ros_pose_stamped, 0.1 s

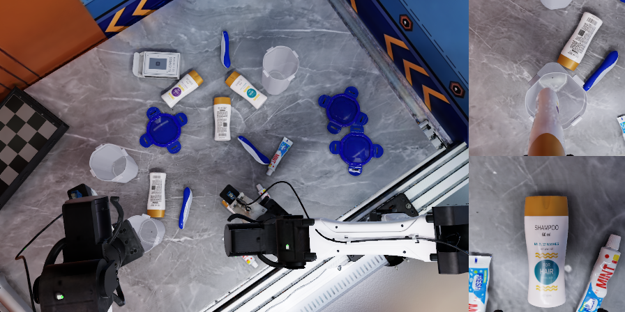R 185 -69 94, 29 7 -95, 26 -97 1, 55. L 298 165 259, 20 -3 -98, -13 -99 0, 21. Camera 216 -34 1023, 12 -8 -99, -56 -83 0
right_pose: {position: {x: 0.1852, y: -0.0694, z: 0.0938}, orientation: {x: -0.980, y: -0.129, z: -0.153, w: 0.015}}
right_gripper: {position: 0.0551}
left_pose: {position: {x: 0.2979, y: 0.1649, z: 0.2592}, orientation: {x: 0.993, y: -0.063, z: 0.101, w: 0.007}}
left_gripper: {position: 0.0209}

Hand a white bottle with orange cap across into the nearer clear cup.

right_pose: {position: {x: 0.1853, y: -0.0696, z: 0.0937}, orientation: {x: -0.980, y: -0.128, z: -0.153, w: 0.014}}
right_gripper: {position: 0.0558}
left_pose: {position: {x: 0.2964, y: 0.1646, z: 0.2574}, orientation: {x: 0.993, y: -0.064, z: 0.100, w: 0.006}}
left_gripper: {position: 0.0000}
